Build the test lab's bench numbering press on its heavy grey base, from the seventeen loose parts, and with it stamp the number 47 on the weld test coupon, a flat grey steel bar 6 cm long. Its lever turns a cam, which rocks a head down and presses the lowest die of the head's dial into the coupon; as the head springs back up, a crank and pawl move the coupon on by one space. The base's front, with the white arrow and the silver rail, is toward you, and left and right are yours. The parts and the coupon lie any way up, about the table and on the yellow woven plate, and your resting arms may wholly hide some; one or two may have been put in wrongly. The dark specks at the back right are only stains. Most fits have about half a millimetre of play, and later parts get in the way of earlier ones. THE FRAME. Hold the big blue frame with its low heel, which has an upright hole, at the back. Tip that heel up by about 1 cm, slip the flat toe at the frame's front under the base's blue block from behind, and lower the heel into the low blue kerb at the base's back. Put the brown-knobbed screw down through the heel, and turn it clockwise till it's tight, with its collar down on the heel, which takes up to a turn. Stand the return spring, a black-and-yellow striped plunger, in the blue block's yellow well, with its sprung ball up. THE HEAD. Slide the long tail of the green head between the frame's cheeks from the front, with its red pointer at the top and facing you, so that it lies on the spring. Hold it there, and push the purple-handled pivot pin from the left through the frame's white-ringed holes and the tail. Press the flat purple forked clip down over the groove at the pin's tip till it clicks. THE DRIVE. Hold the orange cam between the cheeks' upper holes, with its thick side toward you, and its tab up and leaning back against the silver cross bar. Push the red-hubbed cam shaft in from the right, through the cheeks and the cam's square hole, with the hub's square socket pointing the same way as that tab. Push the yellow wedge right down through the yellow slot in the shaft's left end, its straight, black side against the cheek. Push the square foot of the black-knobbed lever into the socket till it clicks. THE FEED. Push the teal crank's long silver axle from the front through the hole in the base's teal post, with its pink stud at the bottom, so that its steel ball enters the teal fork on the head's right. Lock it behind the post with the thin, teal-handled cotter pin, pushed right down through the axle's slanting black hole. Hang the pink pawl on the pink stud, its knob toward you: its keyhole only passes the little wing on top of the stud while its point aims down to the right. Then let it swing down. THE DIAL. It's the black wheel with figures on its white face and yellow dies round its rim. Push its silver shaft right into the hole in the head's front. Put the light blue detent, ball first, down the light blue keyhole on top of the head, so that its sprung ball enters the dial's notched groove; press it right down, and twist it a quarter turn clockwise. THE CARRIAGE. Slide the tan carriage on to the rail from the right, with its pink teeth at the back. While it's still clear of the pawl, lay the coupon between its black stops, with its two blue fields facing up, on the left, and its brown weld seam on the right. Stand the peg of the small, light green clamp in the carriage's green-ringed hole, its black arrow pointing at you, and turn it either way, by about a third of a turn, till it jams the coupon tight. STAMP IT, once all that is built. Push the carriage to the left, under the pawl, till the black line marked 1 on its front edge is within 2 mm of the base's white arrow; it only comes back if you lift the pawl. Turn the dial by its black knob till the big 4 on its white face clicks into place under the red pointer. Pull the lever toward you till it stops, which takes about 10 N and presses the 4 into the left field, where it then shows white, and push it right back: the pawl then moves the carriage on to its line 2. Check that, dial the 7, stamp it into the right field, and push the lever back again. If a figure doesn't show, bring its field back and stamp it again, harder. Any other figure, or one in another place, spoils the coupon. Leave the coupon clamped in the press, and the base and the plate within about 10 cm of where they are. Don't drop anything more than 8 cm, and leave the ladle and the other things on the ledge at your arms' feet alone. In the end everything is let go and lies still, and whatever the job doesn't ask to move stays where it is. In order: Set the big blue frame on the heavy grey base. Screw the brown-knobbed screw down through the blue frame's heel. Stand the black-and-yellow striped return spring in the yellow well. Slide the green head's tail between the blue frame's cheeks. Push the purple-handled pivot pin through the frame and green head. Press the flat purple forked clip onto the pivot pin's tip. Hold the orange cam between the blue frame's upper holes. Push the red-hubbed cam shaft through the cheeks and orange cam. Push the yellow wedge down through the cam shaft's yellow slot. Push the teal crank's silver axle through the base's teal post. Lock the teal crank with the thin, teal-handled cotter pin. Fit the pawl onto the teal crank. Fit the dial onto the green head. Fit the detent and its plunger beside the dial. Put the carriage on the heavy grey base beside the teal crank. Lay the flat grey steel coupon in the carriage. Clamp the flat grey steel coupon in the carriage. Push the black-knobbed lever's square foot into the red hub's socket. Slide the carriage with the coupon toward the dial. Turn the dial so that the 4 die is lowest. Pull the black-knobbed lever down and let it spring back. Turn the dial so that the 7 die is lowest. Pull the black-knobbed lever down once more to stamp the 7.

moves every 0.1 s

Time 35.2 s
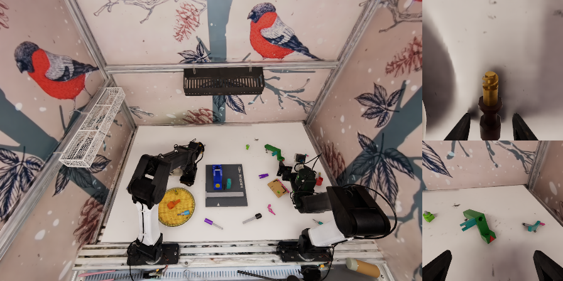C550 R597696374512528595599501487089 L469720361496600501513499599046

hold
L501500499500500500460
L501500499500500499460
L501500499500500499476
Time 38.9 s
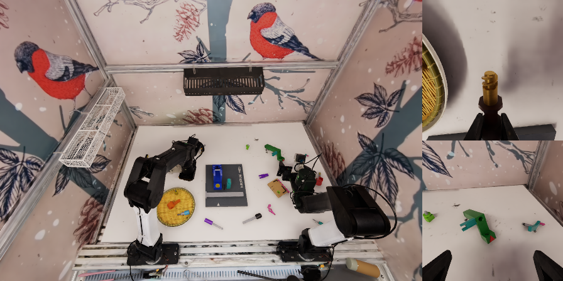C550 R597696374512528595599501487089 L470712361497600501513499599019

L474499515500503501490
L464498521500505501490
L469500515499505501490
L468503510497507502490
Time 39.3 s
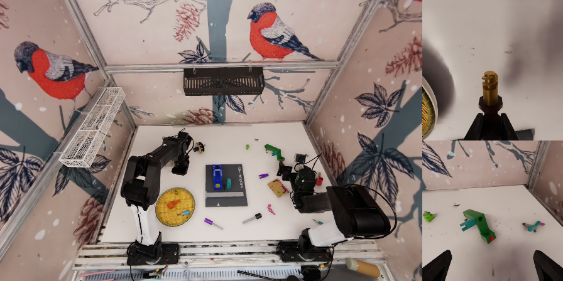C550 R597696374512528595599501487089 L460709368498600505514495599019

L465505507496508503490
L460505510496508503490
L466505508496506502490
L467510505496507502490
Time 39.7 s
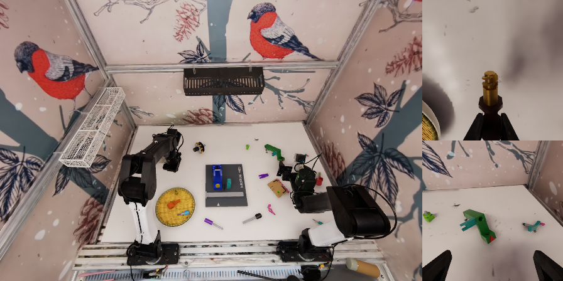C550 R597696374512528595599501487089 L449709372497600505518496598019

L470515502496508502490
L470518502496507502490
L471517504497506502490
L477514505499505502490
